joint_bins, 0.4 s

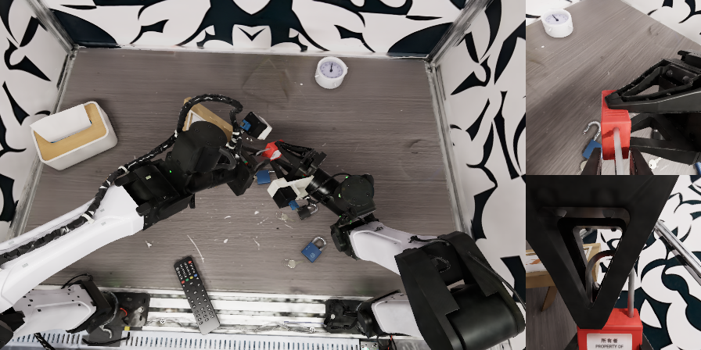R joints 22 92 22 73 -32 -54, 327 -76 189, 59 81 5, 43 -36 83, 38. L joints -45 89 65 -9 7 -2, 309 -42 201, 47 -67 -57, -77 -63 12, 23. Camera 66 -47 777, 34 0 -94, 3 -100 1

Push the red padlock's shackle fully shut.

127 127 128 126 126 127 0 129 114 124 118 128 129 64
